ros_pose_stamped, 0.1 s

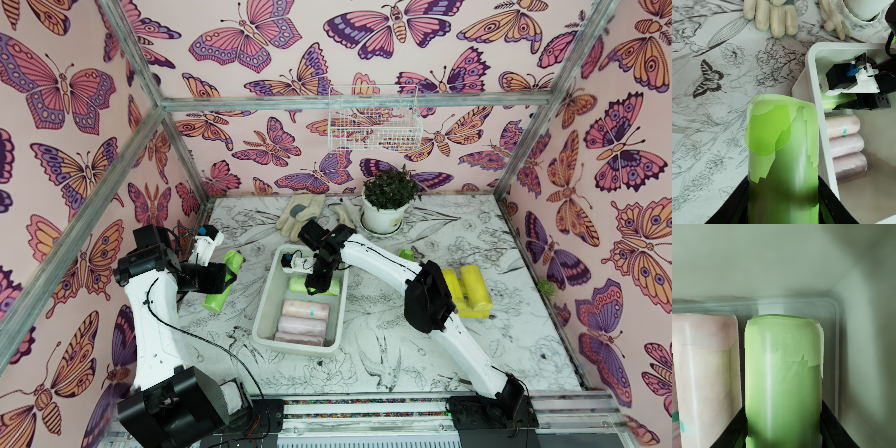R 327 141 51, -4 36 -93, 98 -16 -11, 39. L 263 341 221, 45 -36 -82, -28 -92 26, 42. Camera -118 72 883, 63 0 -77, -1 -100 -1
right_pose: {position: {x: 0.3274, y: 0.1414, z: 0.0511}, orientation: {x: -0.755, y: -0.630, z: -0.099, w: 0.153}}
right_gripper: {position: 0.0393}
left_pose: {position: {x: 0.2633, y: 0.3412, z: 0.2209}, orientation: {x: 0.947, y: -0.106, z: 0.256, w: 0.164}}
left_gripper: {position: 0.0415}

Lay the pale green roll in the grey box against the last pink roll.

right_pose: {position: {x: 0.3155, y: 0.1558, z: 0.0277}, orientation: {x: -0.746, y: -0.632, z: -0.106, w: 0.179}}
right_gripper: {position: 0.0201}
left_pose: {position: {x: 0.2634, y: 0.3411, z: 0.2210}, orientation: {x: 0.946, y: -0.107, z: 0.257, w: 0.164}}
left_gripper: {position: 0.0202}
